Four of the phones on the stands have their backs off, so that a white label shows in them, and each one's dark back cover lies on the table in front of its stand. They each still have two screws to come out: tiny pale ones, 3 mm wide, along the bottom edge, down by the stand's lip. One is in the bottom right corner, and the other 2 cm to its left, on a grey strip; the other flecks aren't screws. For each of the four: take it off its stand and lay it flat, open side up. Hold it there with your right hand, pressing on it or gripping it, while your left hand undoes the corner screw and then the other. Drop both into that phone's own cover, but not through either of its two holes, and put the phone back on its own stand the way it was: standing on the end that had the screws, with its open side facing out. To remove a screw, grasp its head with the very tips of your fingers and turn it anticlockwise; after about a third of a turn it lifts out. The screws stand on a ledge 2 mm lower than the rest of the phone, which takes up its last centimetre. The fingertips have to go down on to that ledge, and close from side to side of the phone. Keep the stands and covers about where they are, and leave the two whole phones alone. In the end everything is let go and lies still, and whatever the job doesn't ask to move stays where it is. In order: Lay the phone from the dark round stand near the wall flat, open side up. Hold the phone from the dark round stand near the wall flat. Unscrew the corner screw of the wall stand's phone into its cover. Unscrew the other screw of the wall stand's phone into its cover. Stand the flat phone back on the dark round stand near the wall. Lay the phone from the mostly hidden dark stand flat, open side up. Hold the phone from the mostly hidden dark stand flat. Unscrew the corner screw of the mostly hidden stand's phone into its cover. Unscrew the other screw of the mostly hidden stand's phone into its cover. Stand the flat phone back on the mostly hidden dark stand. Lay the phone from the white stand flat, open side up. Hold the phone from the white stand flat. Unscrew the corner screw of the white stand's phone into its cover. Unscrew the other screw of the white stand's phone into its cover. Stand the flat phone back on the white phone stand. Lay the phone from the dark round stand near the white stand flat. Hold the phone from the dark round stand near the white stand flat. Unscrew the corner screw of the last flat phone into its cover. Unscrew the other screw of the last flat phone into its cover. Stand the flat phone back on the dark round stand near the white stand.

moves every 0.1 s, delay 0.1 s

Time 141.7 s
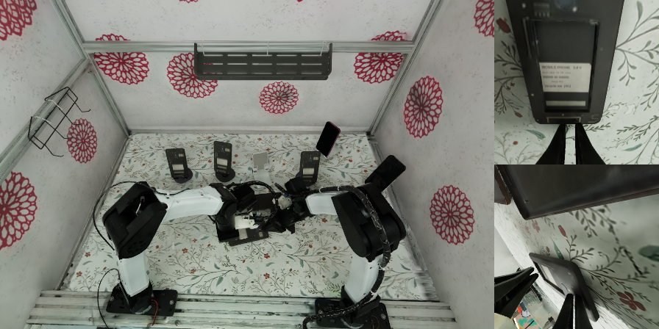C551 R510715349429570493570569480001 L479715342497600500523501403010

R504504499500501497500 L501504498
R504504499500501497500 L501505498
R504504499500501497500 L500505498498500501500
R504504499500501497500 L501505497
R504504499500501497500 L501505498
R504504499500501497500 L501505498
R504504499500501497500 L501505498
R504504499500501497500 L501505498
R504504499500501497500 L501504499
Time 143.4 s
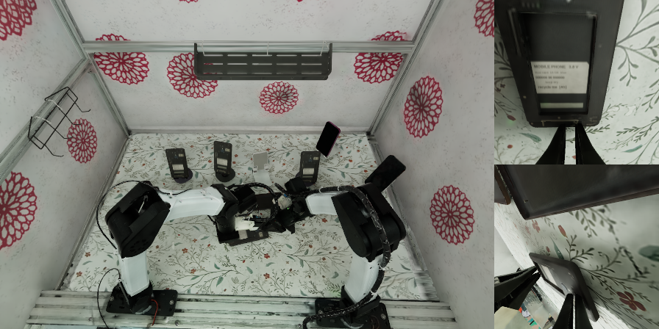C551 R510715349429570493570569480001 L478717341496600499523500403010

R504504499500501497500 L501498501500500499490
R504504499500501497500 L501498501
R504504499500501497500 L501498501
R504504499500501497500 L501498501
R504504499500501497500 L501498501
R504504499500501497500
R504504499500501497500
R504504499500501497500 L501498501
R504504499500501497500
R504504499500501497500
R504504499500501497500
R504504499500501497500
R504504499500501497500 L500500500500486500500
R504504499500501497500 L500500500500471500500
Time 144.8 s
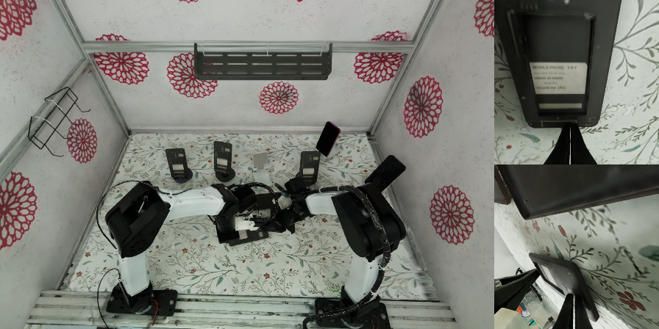C551 R510715349429570493570569480001 L478717341496600498524499403001

R504504499500501497500 L500500499500454500500
R504504499500501497500 L501500499501441500500
R504504499500501497500 L501500499501433501500
R504504499500501497500 L501500499501429501500
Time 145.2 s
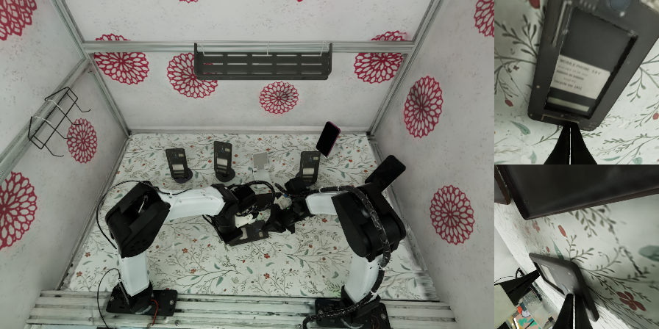C551 R510715349429570493570569480001 L479717340497600497560499420001

R504504499500501497500 L501500499501428501500
R504504499500501497500 L502500499501428501500
R504504499500501497500 L502499500501428501500
R504504499500501497500 L502499500501429501500
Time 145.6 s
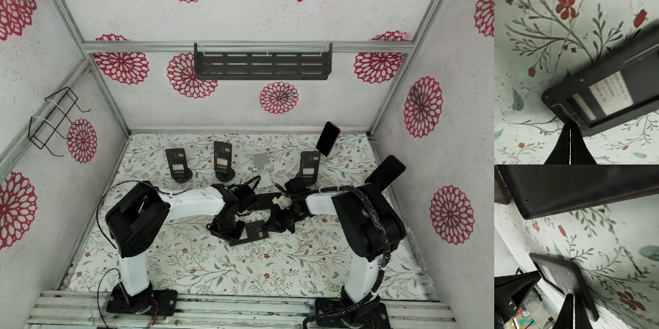C551 R510715349429570493570569480001 L480717339499600495597500475001

R504504499500501497500 L502498501501431501500
R504504499500501497500 L501498501501433501500
R504504499500501497500 L501498501501441501500
R504504499500501497500 L500498501502448501500
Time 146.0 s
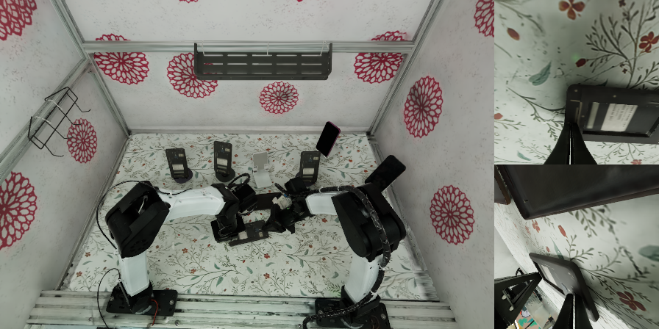C551 R510715349429570493570569480001 L481716339500600495592502538001

R504504499500501497500 L500496501502463501500
R504504499500501497500 L499494501502476500500
R504504499500501497500 L498487501502488500500
R504504499500501497500 L498480501502496499500
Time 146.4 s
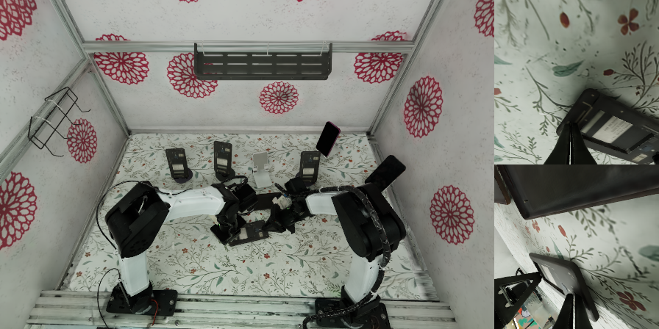C551 R510715349429570493570569480001 L482716340501600496574502568001

R504504499500501497500 L500476506504507499500
R504504499500501497500 L501476510506516500500
R504504499500501497500 L502483517509527502500
R504504499500501497500 L503489523513535504500
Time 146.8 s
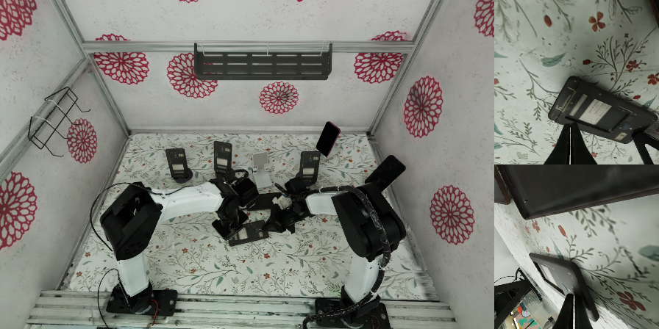C551 R510715349429570493570569480001 L484710342505600499575497566001

R503499499 L508492531517544504500
R502495500500500498500 L513495538520550505500
R502484501500500499500 L518497543522554505500
R503474502500500500500 L521499545524555505500
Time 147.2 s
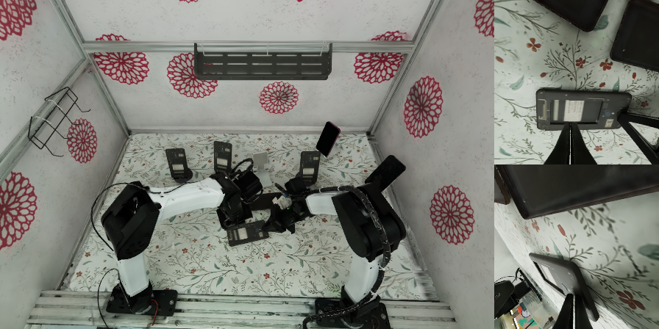C551 R510715349429570493570568480001 L489706350509599510596489526001

R503469503 L521499546524554505500
R501465507504499504500 L521497547525552505500
R498464512507499506500 L518498546523545504500
R496466514509499507500 L515499542521538503500
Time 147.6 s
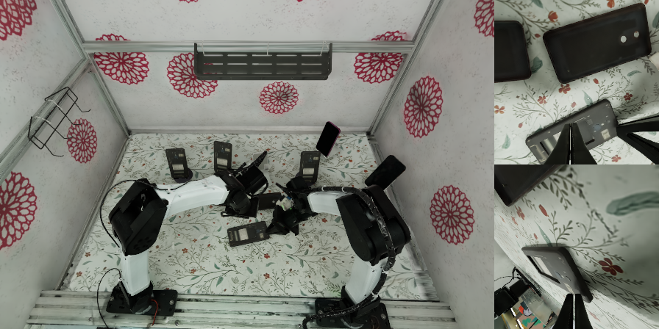C551 R513713345433574489574562474001 L496705359516596522596490473001

R493470514509498507500 L512502535517530502500
R491473514509498507500 L510504530514524501500
R491474515509498507500 L508509524510516500500
R490475516509498508500 L506514519507510500500
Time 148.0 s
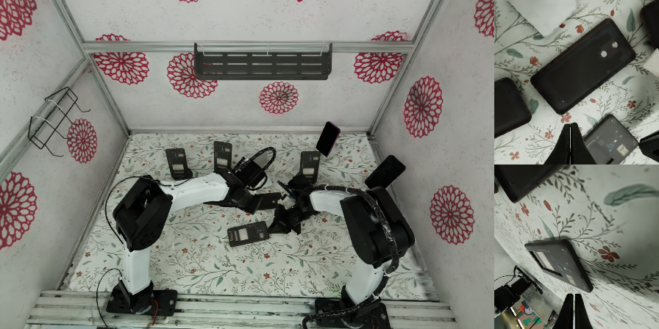C551 R514712345434574488574562474001 L499706367522594527585496447001

R490475517510499508500 L503516513505506500500
R490475517510499508500 L500517509503503500500
R490477514509499507500 L498515507503501500500
R492483510506499506500 L496516506
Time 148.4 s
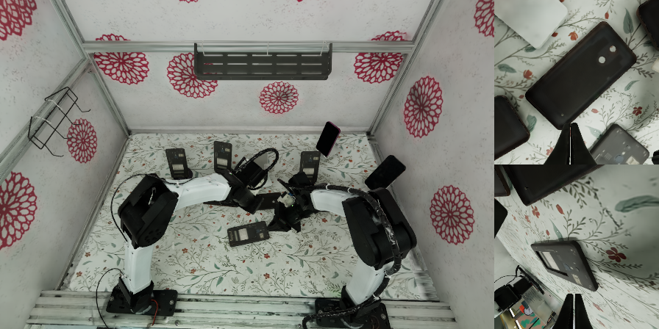C551 R514709347433573491573564477001 L501710369525593528580497440001

R494491505503499505500 L495516505
R497497501501499503500 L495515505
L495512505
L495510506
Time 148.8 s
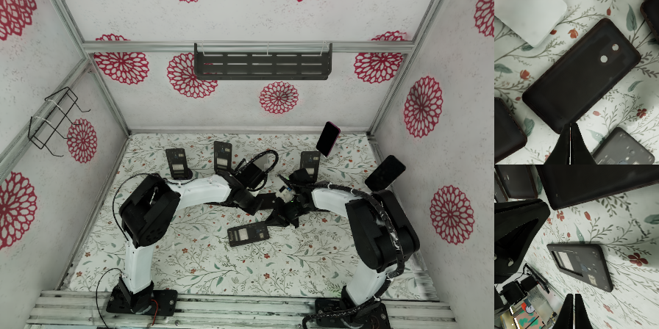C551 R512705349429570494570569480001 L501712369525593528579497439001

R501502499 L495509506
R501502499 L495510505
R501502499 L495508504
R501502499 L497505503
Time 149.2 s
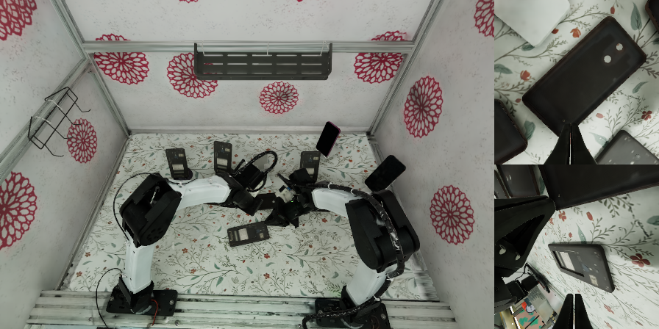C551 R512705349429570494570569481001 L500713370525593528579497439001

R501502499 L498501503
R501502499 L499499503
R501502499 L498500501
R501502498 L499500501
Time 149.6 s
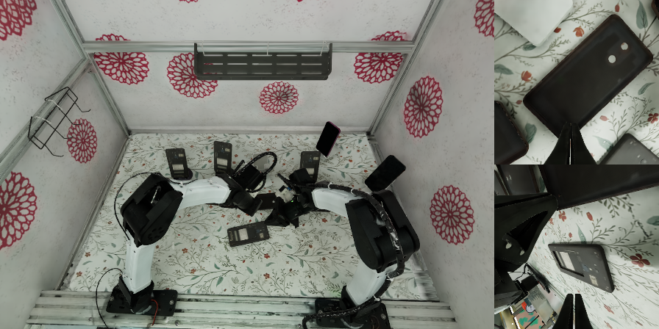C551 R512705349429570494570569481001 L500714371525592530580498439001

R501502498 L499500500
R500502498
R501502499
R501502499
R501502499
R501502499
R500502499
R500502499
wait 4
R500501500500500499540 L500499499499500500514
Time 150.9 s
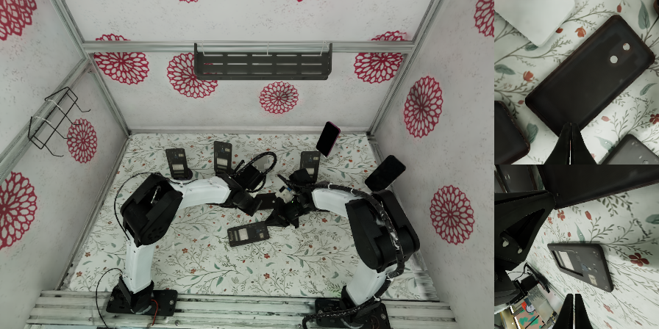C551 R512705349429570493570569481001 L499714371524592530580499440001

R500501500500500499540 L500499499499500500510
R500501500500500499540 L500499500499500500506
R501501500500500499540
R501501501500501500540 L502498501
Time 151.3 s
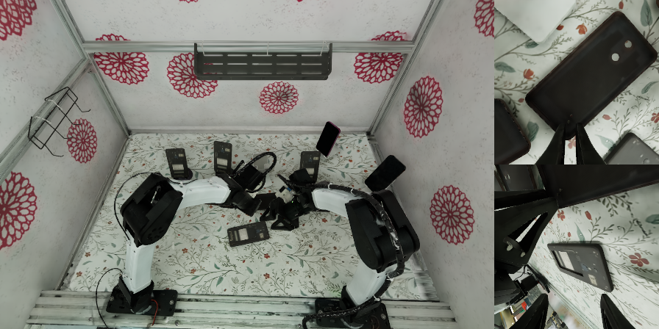C551 R512705349429570493570569481050 L499714371524593530580499440010

R501501501500500500523 L502498501
R500501500500500500508 L503498501
L503498501
L503498501
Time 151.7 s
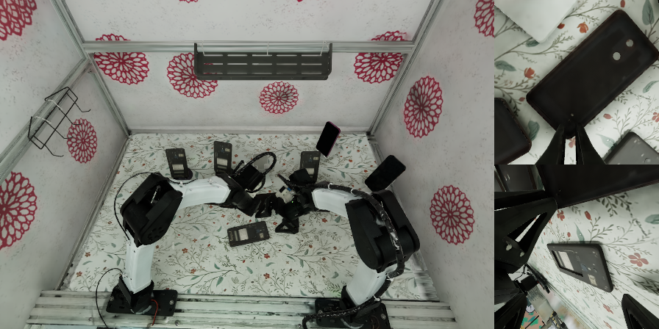C551 R512705349429570494570569481092 L499715370523593529580499440010

L502499500
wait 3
L500495500
L500490500
R501496501498503499500 L498479503502499500500
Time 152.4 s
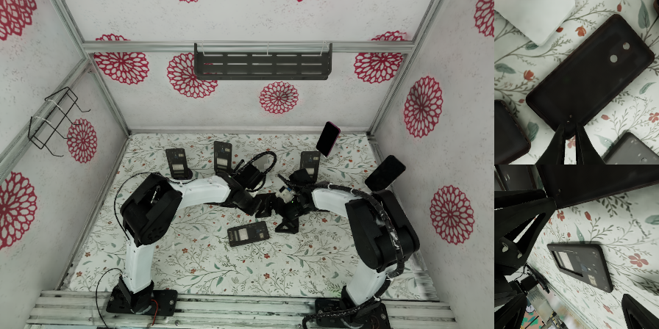C551 R512705349429570494570569481092 L499714371524593529580498440010

R501492501497505498500 L495470506503499499500
R502492503493513493500 L486462516507497497500
R502493504490521489500 L477454527512496495500
R500492506488530484500 L467445540517494493500
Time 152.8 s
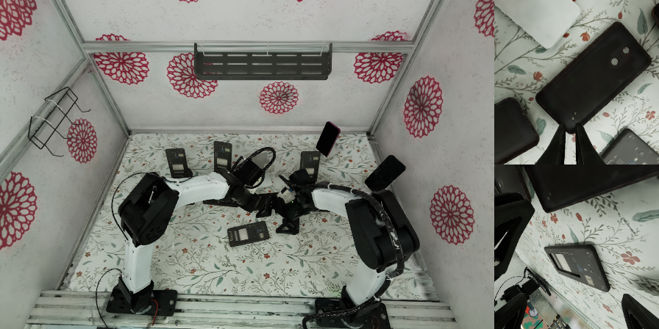C551 R513706349432573495571565472092 L497709373524592530581499441010

R498492507487537481500 L459443546520493493500
R496493508486543479500 L456448547521492493500
R496493510486548477500 L456453545520492494500
R494492509486549477500 L462458539519493495500
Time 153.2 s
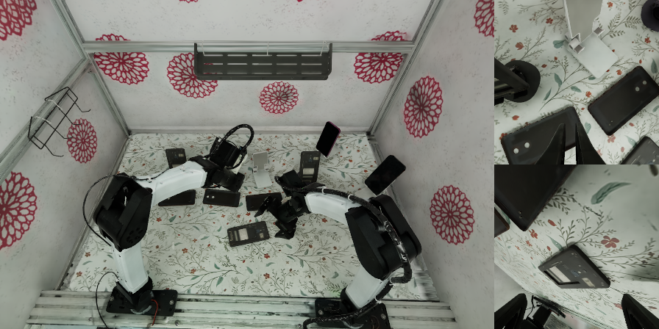C551 R511708349447585502569544443092 L484694388527585546586500449010

R494493507485549477500 L467461534517494495500
R496498503484545478500 L475466526515496496500
R499504498483540478500 L480469521513497497500
R502505494484533480500 L488474515511499497500
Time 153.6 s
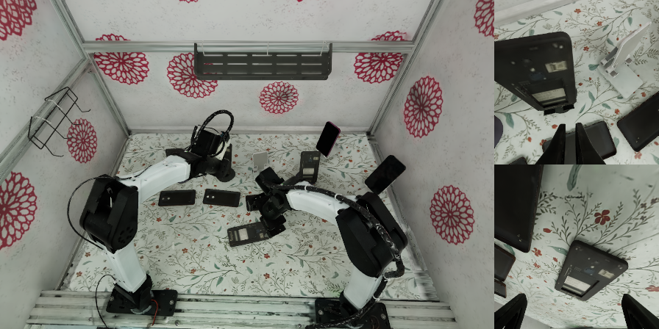C551 R505706350467594506547522415092 L473686398525578558590503457010

R503503493486527482500 L493476511510500497500
R505503493490519485500 L497478507509500497500
R506503493493513487500 L500480504508501497500
R507504494496508490500 L501481503507501497500
